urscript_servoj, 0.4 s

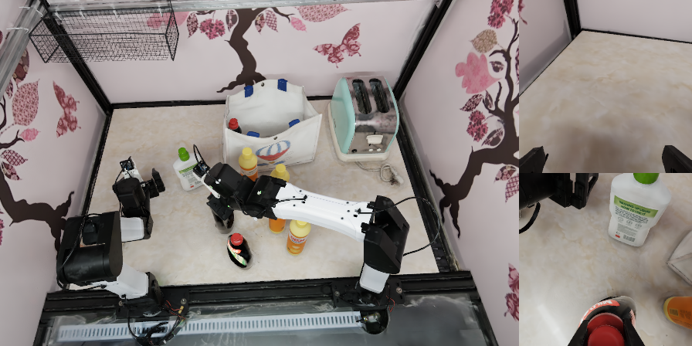R joints 63 100 85 -34 9 9, 240 108 193, 42 51 -75, 77 -63 0, 24. L joints 7 91 20 47 -10 -4, 377 375 84, 88 27 -38, 29 -96 -2, 89. Camera -136 -8 962, 50 -1 -87, -4 -100 -2
servoj([1.0942, 1.7472, 1.4810, -0.5886, 0.1492, 0.1514]) # right
rq_move(185) # right
servoj([0.1223, 1.5819, 0.3522, 0.8286, -0.1698, -0.0650]) # left
rq_move(0) # left

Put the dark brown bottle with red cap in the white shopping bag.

servoj([1.0953, 1.7406, 1.5852, -0.6469, 0.1614, 0.1533]) # right
rq_move(255) # right
